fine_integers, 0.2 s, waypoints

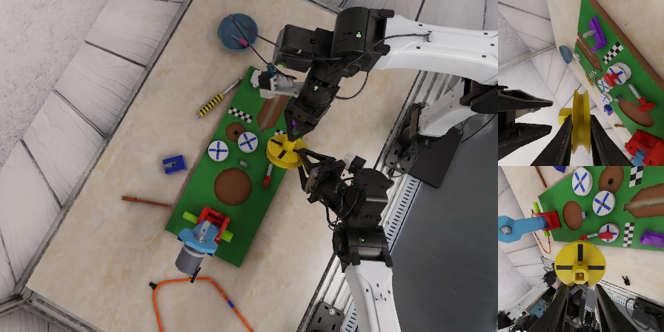R 299 -116 221, -3 56 -83, -17 -82 -55, 38. L 258 -80 179, 76 -43 -49, -20 57 -80, 21. Camera 318 72 845, 6 -12 -99, -89 -46 0
29915,-11616,22107,-25389,2034,986,3789,25798,-8011,17905,-7120,21349,-9730,2081

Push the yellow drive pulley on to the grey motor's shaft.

30027,-11586,22231,-25348,2025,1031,3748,25809,-7995,17905,-7127,21343,-9722,0
